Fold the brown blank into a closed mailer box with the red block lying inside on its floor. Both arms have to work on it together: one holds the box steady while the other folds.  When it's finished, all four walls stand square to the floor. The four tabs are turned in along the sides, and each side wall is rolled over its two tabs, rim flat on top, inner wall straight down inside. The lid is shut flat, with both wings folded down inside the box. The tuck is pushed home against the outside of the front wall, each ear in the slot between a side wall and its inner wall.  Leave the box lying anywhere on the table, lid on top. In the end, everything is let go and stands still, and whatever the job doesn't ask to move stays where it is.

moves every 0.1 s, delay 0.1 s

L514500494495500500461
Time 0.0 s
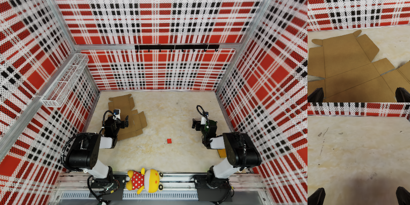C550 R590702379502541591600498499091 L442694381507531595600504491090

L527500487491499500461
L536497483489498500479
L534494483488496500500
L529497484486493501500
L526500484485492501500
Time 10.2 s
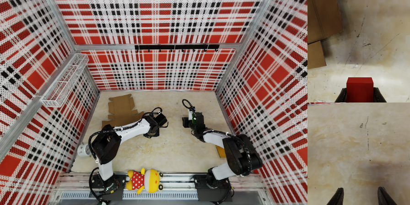C550 R559698380478559578597517515042 L494704350493596529600506503028

R457497496486494510500 L471487519504507495490
R457501496485494510500 L470487520505507496490
R457503495484494510500 L470487519505508496490
R456502494484494510500 L470487520505508496490
R455500494485494510500 L470487520505508496490
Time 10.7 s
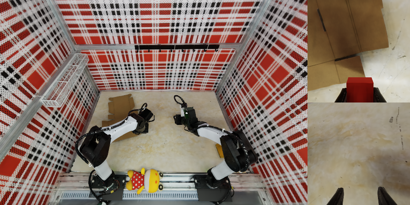C550 R542696380465566567593530520042 L477703356495596528600505501028

R455499494485493510500 L470488521505508496490
R456499494485493510500 L470489520505508496490
R456499494485493510500 L469488521505508497490
R455498493485493510500 L469488521506508497490
R455498493485493510500 L469487522506508497490
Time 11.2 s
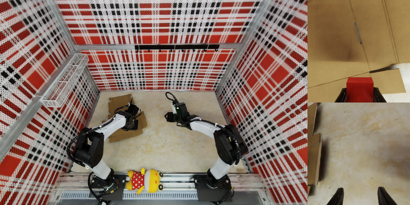C550 R525694380451569553587544522042 L460704362497596527600503498028

R453497493485492510500 L475490519506508497490
R453497493485492510500 L482492518507508497490
R455497492485492509500 L489494516507508497490
R461505492488494507500 L486497517506507498490
R466514491490496505500 L481499519506506498490
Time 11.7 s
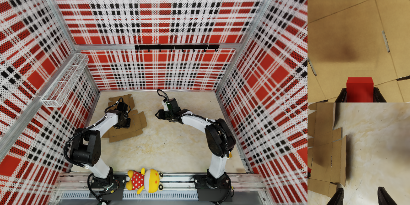C550 R507693381440569539579556523042 L449704365500596527600501494028

R478515492493498503500 L487498517506505498490
R479514494495498502500 L496498514505504499490
R479508499497499503500 L505497511504504499490
R477505502499499504500 L507497510504504499490
R481502502500499504500 L507496509504503499490
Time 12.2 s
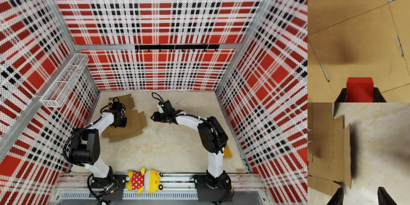C550 R500701378438572532579558520042 L444705367501596528600501492028

R484501502500499503500 L507495510505503499490
R486500503500499503500 L505495509504502499490
R485500503501499503500 L504496507503501499490
R485501502500499503500 L503497504
R485501501 L502498503
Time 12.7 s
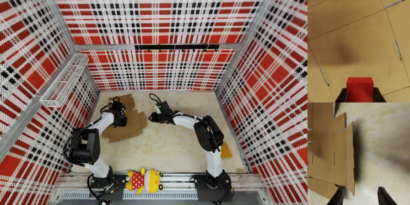C550 R497703378438571532578559520042 L444705369502595531600501491028

R485501502 L502498502
R486500503 L501498502
R489499502 L500498501
R492497503 L500498501
R493496503
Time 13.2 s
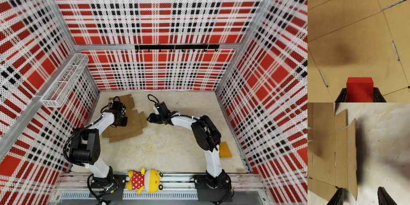C550 R494704378437571531578560520042 L445704369502595531600501491028

R494496503
R494496503
R494497503
R495497502
R497499501
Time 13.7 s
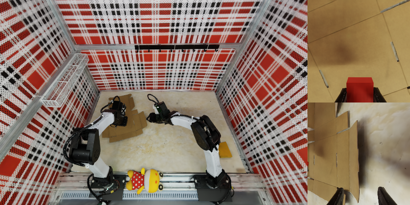C550 R493703379436570532577561520042 L445704370502595532600501491028

hold
hold
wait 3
R494505501 L500507501
R489511502 L500513503
R486516502 L500519505
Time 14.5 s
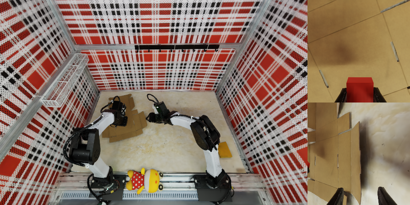C550 R491704379436570532576561521042 L445705370502595531600501491028

R485519502 L500523506
R487518504 L500524506
R488514506 L499523504
R491509506 L499520502
R491503503 L499516500
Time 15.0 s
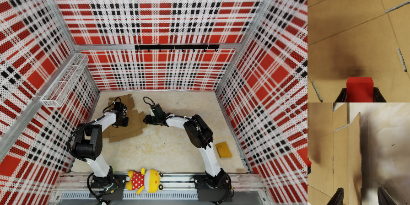C550 R486712379436570530576561521042 L445711372502595531600501491028

R492499501 L499513499
R493498500 L499512498
R494499500 L499512497
R495500500 L498513496
R495501499 L498513495
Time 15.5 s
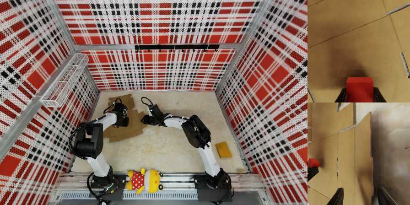C550 R482711379435569531576562521042 L445713373503595533600501491028

R495501499 L498512495
R497502499 L499510495
R499502499 L498509495
R502503500 L498509495
R503503500 L498509495
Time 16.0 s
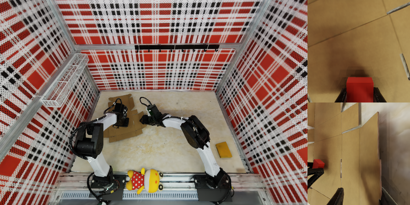C550 R480711379435569531576562521042 L445714373503594533600500491028

R503503500 L499507496
R503503499 L499504498
R503503499
R502503499
R502503499
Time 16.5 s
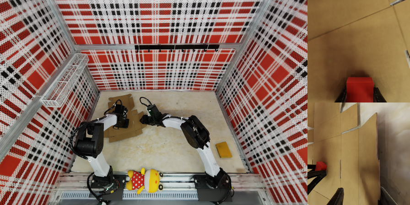C550 R480711379435569532576561521042 L445716372503595532600500491028

R501502499
hold
hold
hold
R500500500500500500460 L500500500500500500518
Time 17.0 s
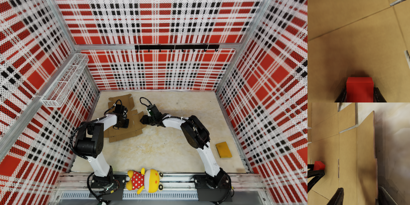C550 R481711379436570532577561520031 L445716372503595532600500491030

R500500500500500500460 L500500500500500500518
R500500500500500500479 L500500500500500500513
hold
hold
hold
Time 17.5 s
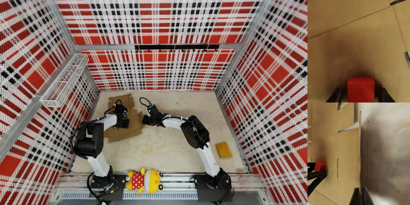C550 R480711379436570531576561521001 L445716372502595531600500491045

L500491500
L500485500
L500479500
L500478502
L501475504
L501474505503500500500
L501474505503500500500
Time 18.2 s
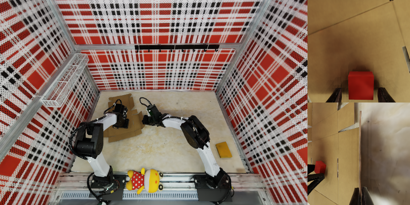C550 R480711379436570531577561521001 L445714371502596529600501491045

L500474505503500499500
L500474504503500499500
L500475504503500499500
L501476505503500500500
L500479505504500500500
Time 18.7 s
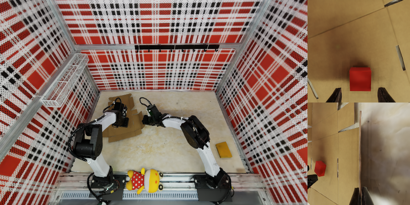C550 R480711379436570531577561521001 L445710371503596529600500490045

L500481505504500500500
L500483504503500500500
L500484504503500500500
L500484504503500500500
L500484505504500500500
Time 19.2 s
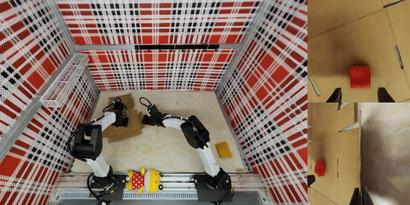C550 R480711379436570531577561521001 L445709371503596529600500490045

L501485506504500499500
L501490504
L500496502
L500501499
L500502499
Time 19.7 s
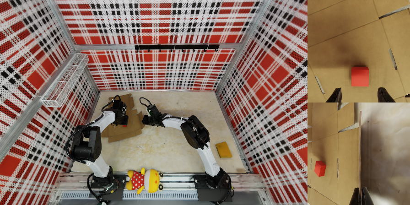C550 R480711379436570531577561521001 L445705372503595532600500490045

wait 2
R514498498500501500499 L500501500500500500495
R528496496500502500499 L500502499500500500495
R540497493500503500499 L509499509501499497500
R549496492499504499499 L518496520502498493500
R550495494500505499499 L525493529503497490500
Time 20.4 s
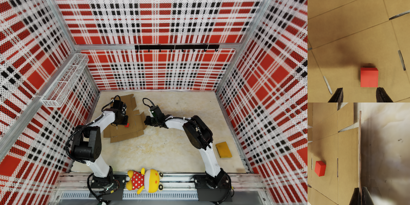C550 R490712377436569533576562517001 L447703376506594534600497491041

R549495494501505499499 L530495533502497488500
R548494494501504499499 L532499530501496488500
R548494494501504499499 L532500530501496487500
R547494495502504499499 L532499530501495487500
R547494495502504499499 L532498532502495487500
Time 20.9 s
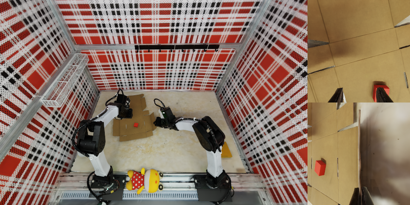C550 R507712375438570536577562512001 L457700386516591538599485494041

R546493494502504499499 L532497533503495487500
R546493494502504499499 L533497534503496486500
R546493494502504499499 L533502534503496486500
R545493494503503499499 L533506535503496486500
R544492494503503500499 L533510535503496486500
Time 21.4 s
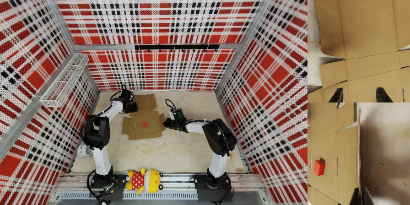C550 R525712374442571540579561506001 L468698398527586543596471498041

R543492493503503500499 L534510535504496486500
R542492492502502500499 L534509537505496486500
R540492491502501500499 L535507537505496486500
R526492492 L526504529504497489500
R523492492503499501499 L524504526504497490500
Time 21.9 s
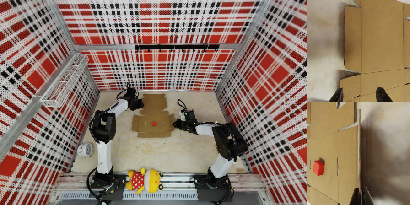C550 R543712373446571545580561499001 L479701410537580547591458501041

R520492492503498501499 L522504524504498490500
R521491491503498501499 L523505526504498491500
R516491494503498501499 L519506520503499493500
R512492494503498501499 L517507517503499494500
R509492494503498501499 L515505515503499494500
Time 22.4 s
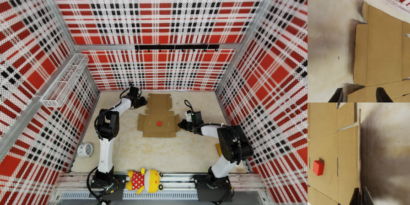C550 R551712371447571546579561497001 L484702416541576550587451503041

R509492494503498501499 L515505516503499494500
R509492494503498501499 L515505515503499494500
R508492495502498501499 L514506514502500495500
R508493494502498501499 L514506513502500495500
R508493494502498500499 L513506513503500496500
